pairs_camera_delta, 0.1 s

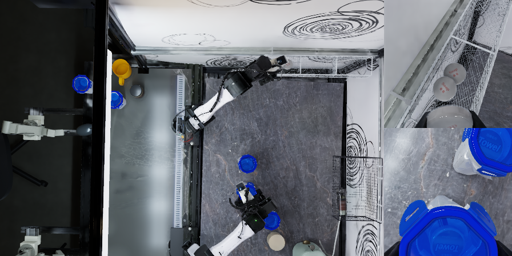R 260 308 1830, -5 -36 93, 86 -49 -15, 85. L 328 -247 1588, 69 -32 64, 43 90 -1, 40. Camera 2016, -1 -2 -100

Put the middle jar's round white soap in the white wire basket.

R: position x=+2 y=+0 z=+11 rotation rx=-1.3 ry=-1.5 rz=+1.0 grip=-6 | L: position x=+7 y=-8 z=+15 rotation rx=-1.4 ry=-2.1 rz=-0.4 grip=-7
